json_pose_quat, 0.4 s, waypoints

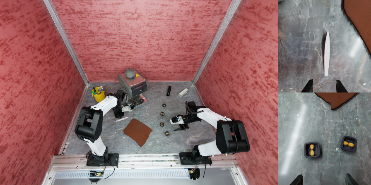R 199 -191 76, -6 63 -78, 97 21 9, 50. L 294 216 72, 5 -1 -100, -95 -31 -4, 28. Camera -139 79 870, 64 -2 -77, -2 -100 1
{"right": {"position": [0.199, -0.191, 0.076], "rotation": [0.230, -0.580, -0.742, -0.243], "gripper": 0.050}, "left": {"position": [0.294, 0.216, 0.072], "rotation": [0.008, -0.809, 0.587, -0.022], "gripper": 0.028}}

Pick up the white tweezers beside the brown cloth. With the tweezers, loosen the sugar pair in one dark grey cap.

{"right": {"position": [0.176, -0.189, 0.075], "rotation": [0.261, -0.564, -0.759, -0.195], "gripper": 0.049}, "left": {"position": [0.284, 0.219, 0.074], "rotation": [0.006, -0.806, 0.592, 0.009]}}
